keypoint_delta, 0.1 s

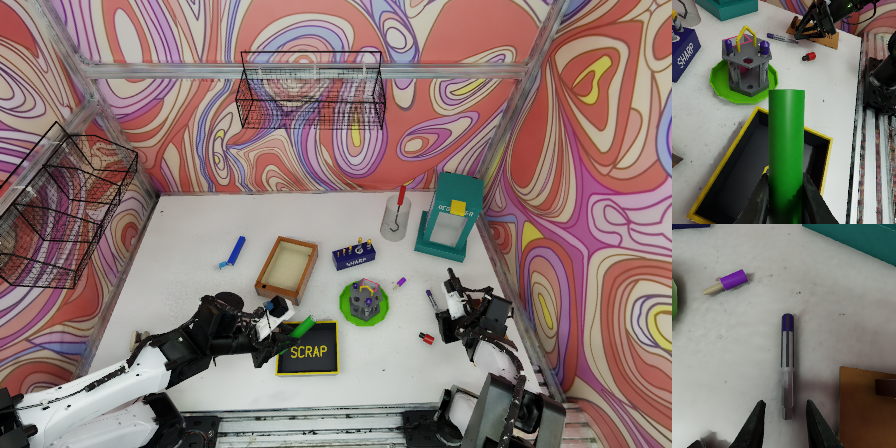R 286 835 383, -19 72 67, 97 1 26, 31. L -96 740 287, 82 52 25, 38 -15 -91, 20. Camera 874, 0 77 64, 100 0 0

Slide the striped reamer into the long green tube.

R500499500497498503506497505 L500500500493503518508496482
